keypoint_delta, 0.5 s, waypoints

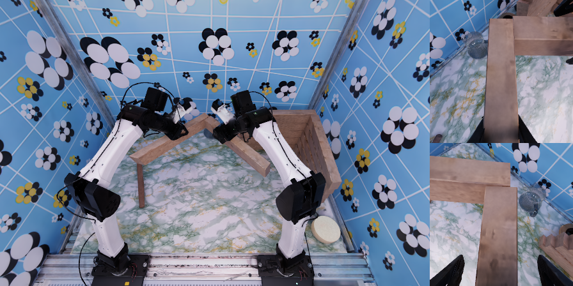R 21 590 553, -46 74 49, 71 -2 71, 79. L -135 582 546, 48 77 43, 68 0 -74, 30. Camera 882, -1 77 64, 100 1 0

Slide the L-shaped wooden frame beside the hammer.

R500497498497500499503499505 L500496500481499523521499480
